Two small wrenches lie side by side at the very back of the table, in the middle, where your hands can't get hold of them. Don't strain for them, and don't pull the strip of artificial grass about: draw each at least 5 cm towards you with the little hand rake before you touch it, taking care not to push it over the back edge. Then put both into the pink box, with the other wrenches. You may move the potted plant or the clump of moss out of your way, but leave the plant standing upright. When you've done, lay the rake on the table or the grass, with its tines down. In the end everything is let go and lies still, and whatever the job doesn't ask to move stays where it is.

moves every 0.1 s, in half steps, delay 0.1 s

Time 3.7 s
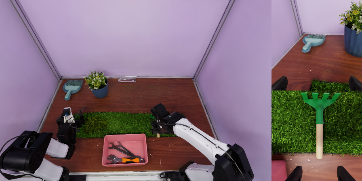C550 R535693339502596528600497503051 L404687363471512595596508528093

R499540559
R494540552507494503495
R493538546507494503495
R497546541504494501500
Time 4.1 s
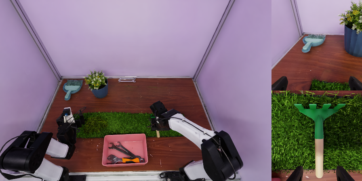C550 R534700348501596528600498503046 L404687363471512595596508528093

R503544530
R503540520
R504538512
R505540505
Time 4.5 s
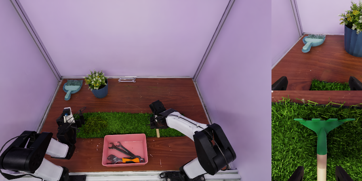C550 R534704351501596529600498503046 L404687363471512595596508528093

R506538501
R508534501
R508532501
R508532501
